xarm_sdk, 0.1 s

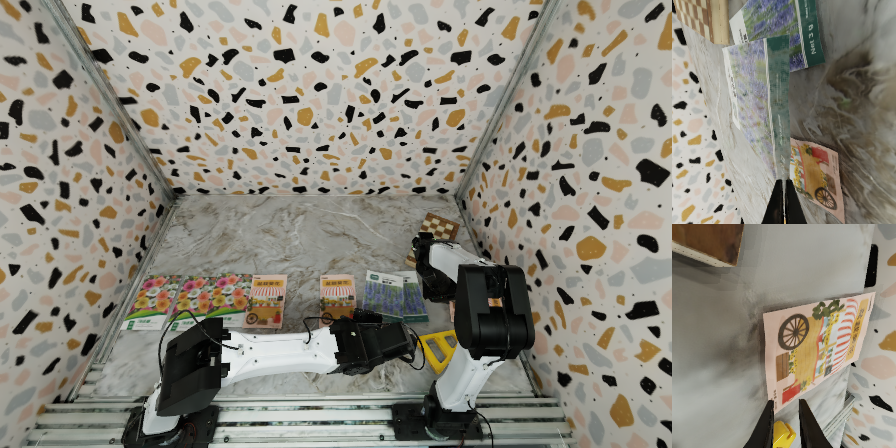R 286 -409 43, -11 -57 -81, -13 -80 58, 18. L 209 -153 99, 68 -20 -71, -69 15 -71, 2. Camera -57 -59 797, 64 -2 -77, -1 -100 1
right.set_servo_cartesian([285.8, -409.4, 43.3, 144.3, 0.8, -9.8])
right.set_gripper_position(164)
left.set_servo_cartesian([208.7, -153.4, 99.3, -135.1, -2.0, -104.4])
left.set_gripper_position(19)

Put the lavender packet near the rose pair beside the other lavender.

right.set_servo_cartesian([288.8, -409.5, 39.2, 144.4, 0.9, -9.5])
right.set_gripper_position(173)
left.set_servo_cartesian([214.1, -145.8, 77.1, -135.1, 0.8, -93.3])
left.set_gripper_position(0)
